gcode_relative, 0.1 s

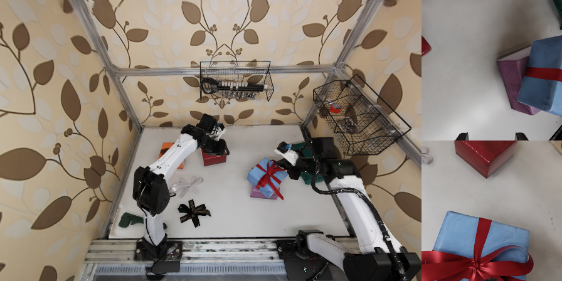R 279 -215 250, 50 53 -68, 79 -60 12, 0. L 367 10 212, 14 -60 -79, -41 -76 51, 34. Camera -109 63 885, 64 1 -77, -1 -100 -2

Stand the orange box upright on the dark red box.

T1 G91 G1 X9.0 Y9.5 Z0.2 A-1.4 B-1.2 C1.1 S0.0
T2 G91 G1 X5.2 Y11.5 Z-1.0 A-0.3 B1.2 C2.2 S37.7
